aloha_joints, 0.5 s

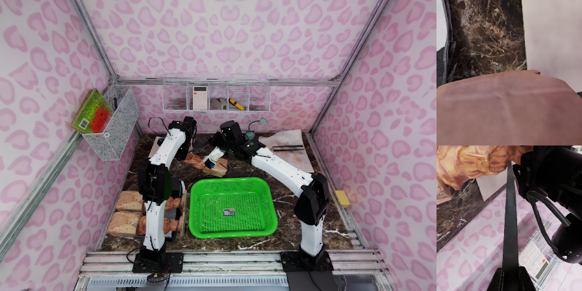R joints 42 112 106 -25 0 -117, 431 82 268, 63 57 -52, 5 64 76, 15. L joints -13 125 121 -78 -20 -95, 457 251 142, 21 30 -93, 97 -16 17, 53. Camera -119 52 889, 65 0 -76, -1 -100 -1
[-0.234, 2.185, 2.118, -1.354, -0.350, -1.651, 0.58, 0.726, 1.960, 1.856, -0.442, -0.006, -2.039, 0.16]

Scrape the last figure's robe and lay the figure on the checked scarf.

[-0.240, 2.181, 2.115, -1.348, -0.349, -1.656, 0.15, 0.651, 1.817, 1.613, -0.441, -0.008, -2.036, 0.00]
